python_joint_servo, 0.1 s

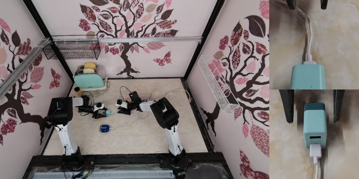R joints 33 123 72 4 -46 -37, 348 69 52, 0 87 -50, 100 -1 -1, 27. L joints 5 122 68 -43 62 99, 345 185 25, 1 -88 -48, -100 0 -2, 56. Camera -123 -56 869, 64 0 -77, -2 -100 -1
right.servo_j([0.578, 2.139, 1.255, 0.073, -0.807, -0.641])
right.gripper.move(0.027)
left.servo_j([0.091, 2.135, 1.191, -0.752, 1.083, 1.736])
left.gripper.move(0.056)

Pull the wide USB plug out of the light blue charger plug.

right.servo_j([0.592, 2.165, 1.253, 0.111, -0.800, -0.634])
right.gripper.move(0.028)
left.servo_j([0.104, 2.184, 1.217, -0.797, 1.138, 1.785])
